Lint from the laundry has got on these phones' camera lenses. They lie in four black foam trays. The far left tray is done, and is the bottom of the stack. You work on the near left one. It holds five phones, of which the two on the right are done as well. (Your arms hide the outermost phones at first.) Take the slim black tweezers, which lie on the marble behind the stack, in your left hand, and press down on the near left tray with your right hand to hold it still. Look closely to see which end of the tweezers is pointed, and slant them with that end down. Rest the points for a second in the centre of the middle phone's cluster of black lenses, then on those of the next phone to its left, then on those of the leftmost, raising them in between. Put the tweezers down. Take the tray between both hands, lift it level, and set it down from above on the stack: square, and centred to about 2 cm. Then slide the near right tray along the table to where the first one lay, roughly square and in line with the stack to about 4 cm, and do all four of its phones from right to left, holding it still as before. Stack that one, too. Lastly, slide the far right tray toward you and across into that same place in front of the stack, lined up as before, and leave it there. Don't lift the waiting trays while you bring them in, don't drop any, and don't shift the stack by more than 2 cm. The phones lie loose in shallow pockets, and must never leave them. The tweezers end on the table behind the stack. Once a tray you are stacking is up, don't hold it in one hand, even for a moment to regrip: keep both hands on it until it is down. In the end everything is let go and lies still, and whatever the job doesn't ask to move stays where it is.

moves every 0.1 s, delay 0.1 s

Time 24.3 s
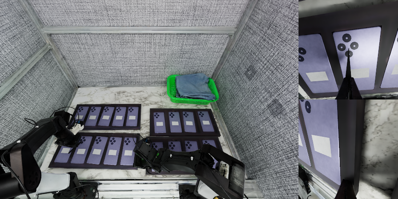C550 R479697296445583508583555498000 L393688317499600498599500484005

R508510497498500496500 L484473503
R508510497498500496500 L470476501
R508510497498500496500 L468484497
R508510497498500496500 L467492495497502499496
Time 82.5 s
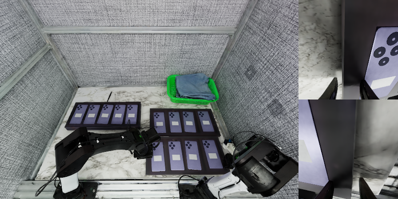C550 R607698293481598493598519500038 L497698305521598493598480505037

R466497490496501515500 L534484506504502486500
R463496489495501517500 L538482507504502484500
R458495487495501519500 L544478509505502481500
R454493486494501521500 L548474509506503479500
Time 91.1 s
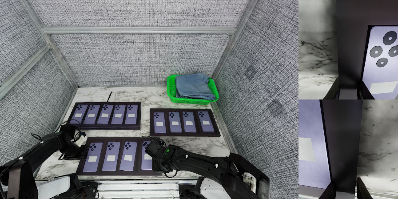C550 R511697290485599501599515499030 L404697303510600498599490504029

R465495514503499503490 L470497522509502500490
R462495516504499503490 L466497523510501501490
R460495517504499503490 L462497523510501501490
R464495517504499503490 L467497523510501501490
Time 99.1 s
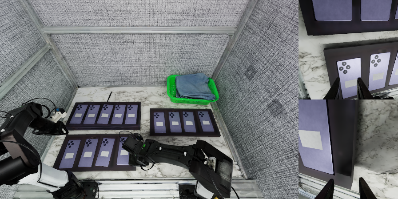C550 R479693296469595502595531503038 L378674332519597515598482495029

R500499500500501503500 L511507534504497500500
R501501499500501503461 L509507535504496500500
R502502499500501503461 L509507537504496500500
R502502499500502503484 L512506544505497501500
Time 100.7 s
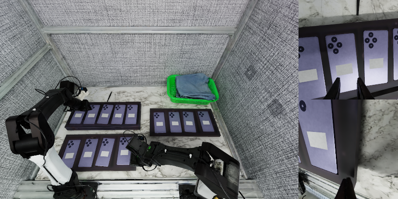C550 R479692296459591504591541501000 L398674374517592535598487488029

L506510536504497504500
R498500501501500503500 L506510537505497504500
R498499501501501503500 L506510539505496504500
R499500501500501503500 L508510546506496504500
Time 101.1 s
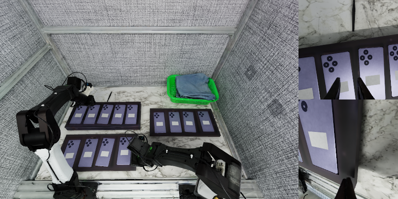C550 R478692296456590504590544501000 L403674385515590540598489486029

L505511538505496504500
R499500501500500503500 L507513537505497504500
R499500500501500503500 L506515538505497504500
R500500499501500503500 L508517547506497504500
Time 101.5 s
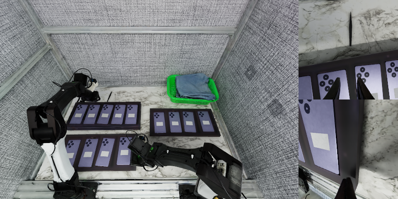C550 R478692297454588505589546500000 L408674396514588545599492485029

L505517537505497504500
R498499501500500503500 L506523535504496504500
R498500501500501503500 L504525533504496504500
R499500500500501503500 L504526537505496503500
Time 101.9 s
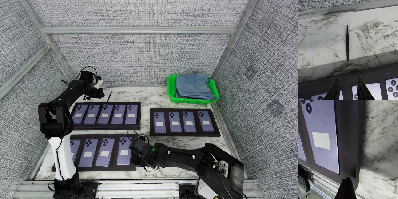C550 R478692297451587505587549500000 L412677406513586549598495483029

R500500500 L504527534505497503500
L500523525503496503500
R498499501500500502500 L499519522503496503500
L498517520504496503500
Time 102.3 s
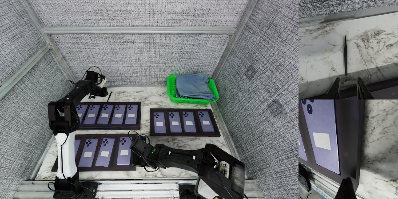C550 R478692297450586506586551500000 L415681414512585552598496483029

R500501500500500502500 L498517520504496503500
L498519517503496502500
L497520517502496502500
R499499501501500502500 L497519516502497502500
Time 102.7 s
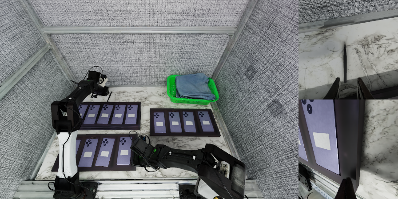C550 R478692297448585505586552499000 L417682418512583554598497483029

R499499501 L497519516502497503500
L498519514502497503500
L497518512501497502500
L496517510501497502500
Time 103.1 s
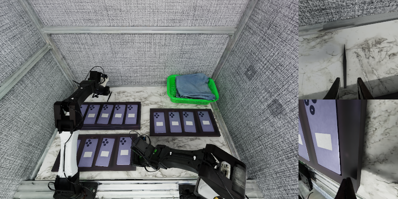C550 R478692297447585506585553500000 L418684420512583555598498482029

L494515509501496502500
L494515507501496502500
L494515507501496502500
L494515507500496502500
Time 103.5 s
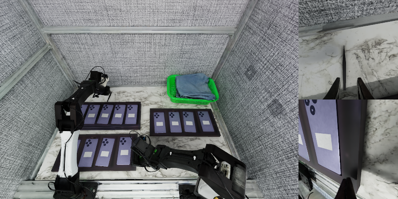C550 R478692297447584506585553500000 L418684421511582556598498483029

L495515505500497502500
L496511503
L497503501
hold
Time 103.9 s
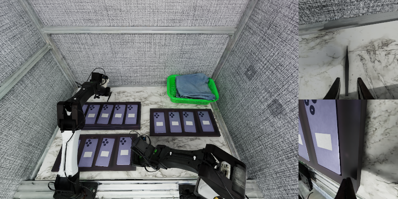C550 R478692297447584506585553500000 L416688422508583556599500485029

hold
L500500498
L500501497
L500501497
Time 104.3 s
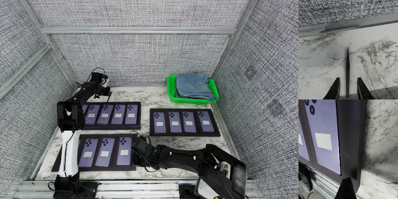C550 R478692297447585506585553500000 L416688423508582557599501486029

L500499498
L500496500
L500495501
L500495500
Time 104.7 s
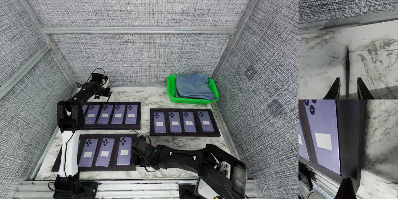C550 R478692297447585506585553500000 L416689422508583556599500486029

L500495500
L501495500
L501495500
L500496500
L500496500
L500495500
L500496500
L500496500
L500505503
L500514506
L499514506
L499520508
L500526509500499500500
L500531510
L500532508
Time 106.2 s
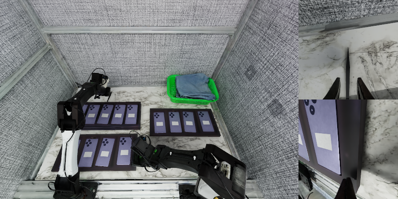C550 R478692297447585506585553500000 L416689423508582557599501486029

L499533506
L500531505
L500530505
L500530504
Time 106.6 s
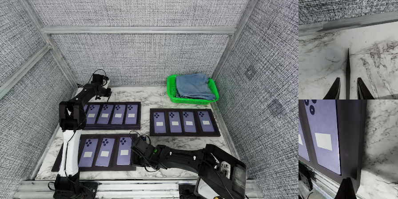C550 R478692297447585506585553500000 L416692424508582557599501486029

L499531503
L499534502
L499534501497499500500
L500534500496499500500
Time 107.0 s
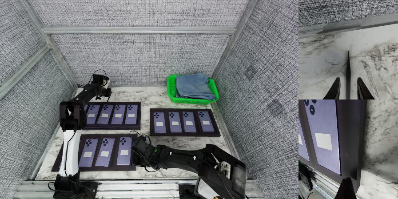C550 R478692297447585506585553500000 L416693426508580559599501486029

L500533498496499500500
L499530499496499500500
L499528499497499500500
L499528499497499500500
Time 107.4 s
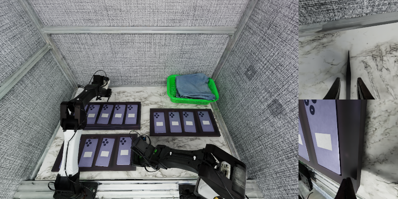C550 R478692297447585506585553500000 L416695426508581558599501486029

L499525499497499500500
L499517498
L500507499
L500504499
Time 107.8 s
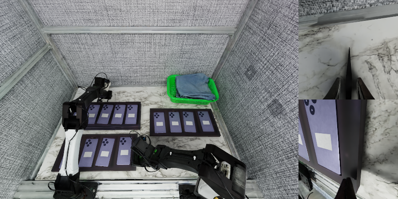C550 R478692297447585506585553500000 L416700426508582557599500486029

L500503499
L500503498
L500503498
L500503498
L500503498
L500503498
L500503498
L500503498
L500503498
L500503498
L500503498
L500503498
L500503498
L500503498
L500503498
R498506500 L500498500500500500472
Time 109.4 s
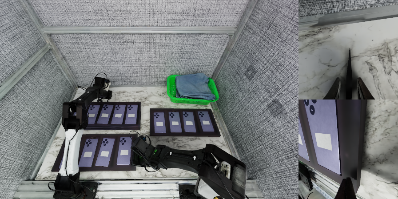C550 R478692297447585506585553500000 L416700426507582557599500487029

R496511500499499501500 L501493502502500500472
R496514500 L501494501501500500489
R497517500 L500495501501500500494
R499516499 L499495501501500500494
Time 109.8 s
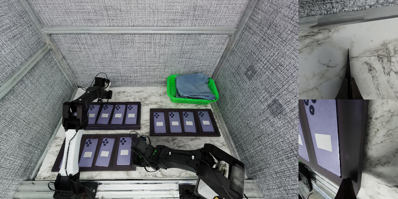C550 R477694297446584506584554500000 L416700426507581558599500487006

R498514500 L499495501501500500495
R498510500 L499487500
R498508500 L499479500
R500508499 L499467500
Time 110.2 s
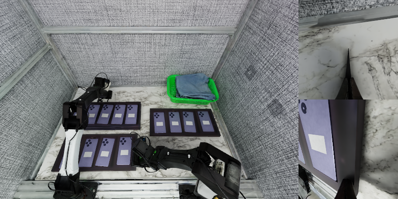C550 R477696297446584506584554500000 L416700426507581558599501487006

R502509498499500498500 L499454500
R503511498498500497500 L499439500504500499495
R503511498498500497500 L500425505510500498495
R503510498498500497500 L500429508512500498495
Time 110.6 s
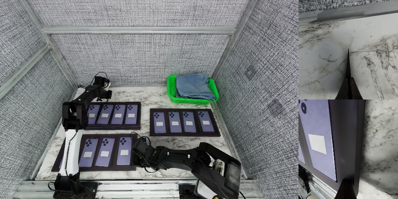C550 R477696297446584506584555500000 L416699424507585553599500487006

R503510498498500497500 L501427511514501498495
R503509498498500497500 L502419510516501498495
R503509498499500497500 L502428509515501498495
R503509498498500497500 L503420507516501498495
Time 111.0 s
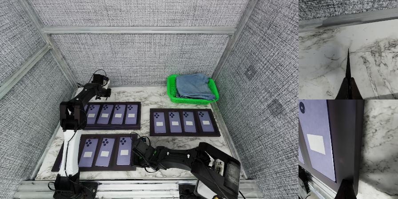C550 R477696297446584506584554500000 L416692423507583555599500487006

R503509498498500497500 L502426510516501498495
R503509498 L502428511516501498495
R503508498 L507434497512501498495
R503508498 L513439482508501499495
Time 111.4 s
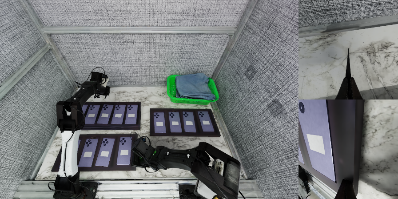C550 R477697297446584506584554500000 L416686422507582557599500487005

R503508498 L515440473506500499495
R503508498 L519439471506500499495
R503509498 L519443470505500499495
R503508498 L517450467502500500495
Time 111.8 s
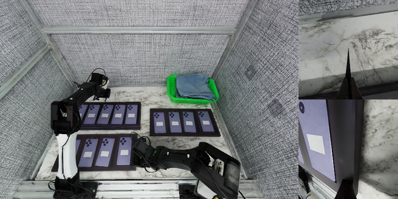C550 R477697297446584506584554500000 L421683411507585552599500486005

R503508498 L510455478504499500495
R503508498 L510459477503499500495
R503509498 L511460473502499500495
R503508498 L514461465500499500495
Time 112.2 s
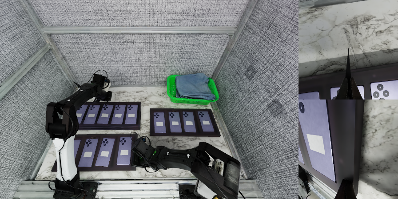C550 R477697297446584506584554500000 L425681401506588546599500486005

R503508498 L512458476
R503508498 L512458475503499499495
R503508498 L511461473501499499495
R503508498 L513465464499498500495
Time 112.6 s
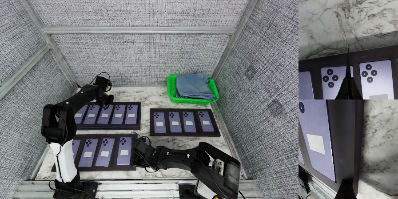C550 R477697297446584506584554500000 L429680390505592540599500486005

R503508498 L511465474
R503508498 L512466472501499499495
R503508498 L512466470500499499495
R503508498 L513468463498499499495
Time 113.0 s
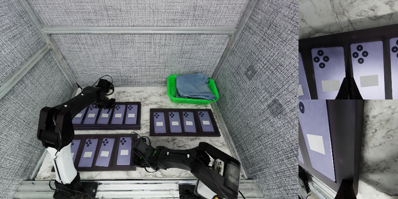C550 R477697297446584506584554500000 L433679379504595532599501486005

R503508498 L510468473
R503508498 L512469471500499499495
R503508498 L511471469500498499495
R503508498 L513472461498498500495
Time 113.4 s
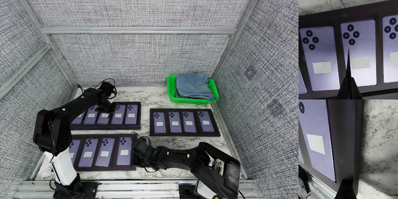C550 R477697297446584506584554500000 L437678369503597525599501486005

R503509498 L510471471
R503508498 L511472471500498499495
R503508498 L510474468499497499495
R503508498 L512476461497497499495
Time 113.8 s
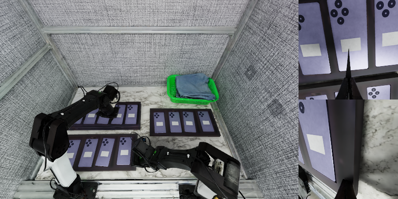C550 R477697297446584506584554500000 L442677358501598518599501486005

R503508498 L510475469
R503508498 L510475469498498498495
R503508498 L510476467497498498495
R503509498 L512477459495498498495
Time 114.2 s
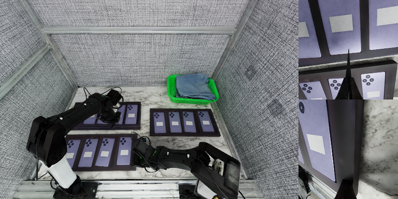C550 R477697297446584506584554500000 L445677348499599511599502486005

R503508498 L511478467497498498495
R503508498 L512480466497498497495
R503508498 L512482464497497497495
R503509498 L513484460496498497495
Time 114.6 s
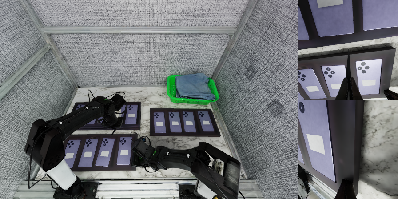C550 R477697297446584506584554500000 L449676337497600504599504486005

R503508498 L515488459497498496495
R503508498 L513491463499497495495
R503508498 L510492471500497495495
R503508498 L511491480502497495495
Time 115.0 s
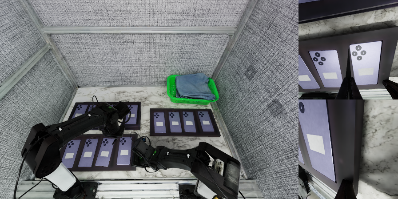C550 R477697297446584506584554500000 L452679324495600496599505485005

R503508498 L513490487504497494495
R503508498 L512491488504498494495
R503508498 L510490490504498493495
R503509498 L510488494505498493495
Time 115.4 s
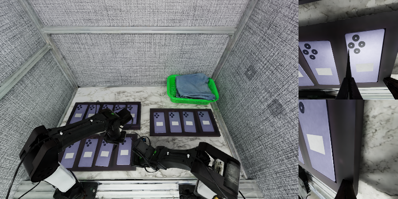C550 R477697297446584506584554500000 L454682318494600494599506486006

R503508498 L509488497505498493495
R503508498 L509489499505498493495
R503508498 L508490500504499493495
R503508498 L507491501504499494495
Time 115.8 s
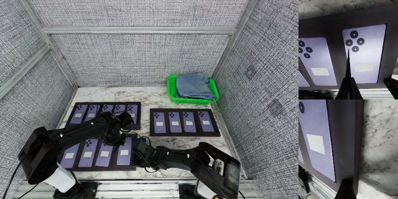C550 R477697297446584506584554500000 L454684316494600495599505487006

R503508498 L508490501504499494495
R503508498 L508488502504500494495
R503508498 L507486502504500494495
R503508498 L507485502504500494495
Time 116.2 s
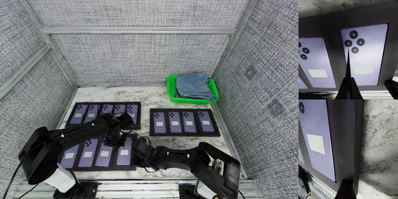C550 R477697297446584506584554500000 L455686315495600495599505488006

R503508498 L506485502503500494495
R503509498 L506484502503500494495
R503508498 L505486502503500495495
R503508498 L504489502502500497495
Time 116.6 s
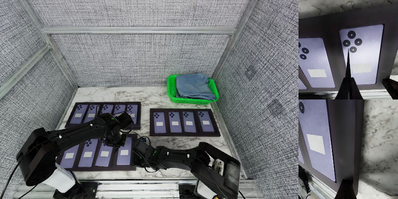C550 R477697297446584506584554500000 L456684316497600497599502488006

R503508498 L503494501
R503508498 L502497501
R503508498 L501498501
R503509498
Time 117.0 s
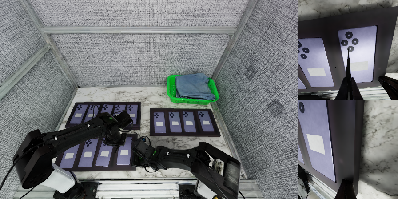C550 R477697297446584506584554500000 L456682316500600499599500488006

R503508498
R503508498
R503508498
R503508498
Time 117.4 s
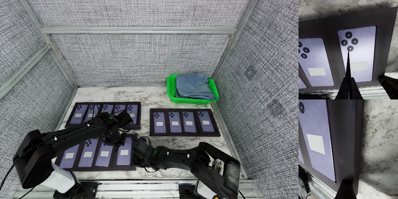C550 R477697297446584506584554500000 L456682316500600498599500488006

R503508498 L501505499
R503508498 L503510498
R503508498 L503514499
R503508498 L501517499
R503508498 L499517499
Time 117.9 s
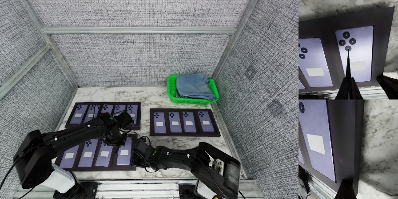C550 R477697297446584506584554500000 L458682316500600499599500487006

R503508498 L498517499
R503508498 L499517499
R503508498 L498517499
R503508498 L498517498
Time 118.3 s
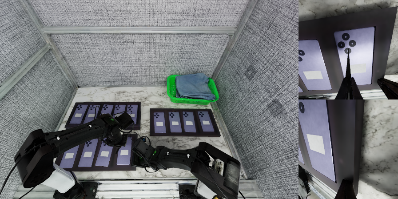C550 R477697297446584506584554500000 L458684316500600499599499488006

R503508498 L498516498
R503508498 L498516498
R503508498 L498514498
R503508498 L498512498
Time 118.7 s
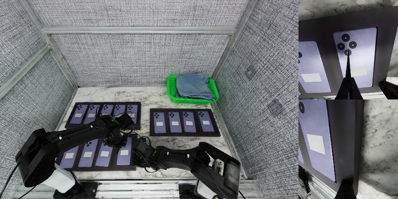C550 R477697297446584506584554500000 L458686316500600499599499488006

R503508498 L498511498
R503508498 L497510498
R503508498 L497510497
R503508498 L497509498
